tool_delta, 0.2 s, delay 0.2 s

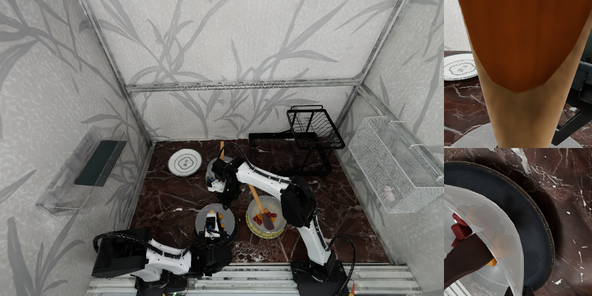R -17 813 374, -23 94 -26, 58 34 74, 6. L -61 760 313, 3 7 100, 100 -4 -3, 17. Camera 904, -3 75 66, 100 4 0

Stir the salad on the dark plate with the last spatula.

R500500500500500500495 L498489470485502539483
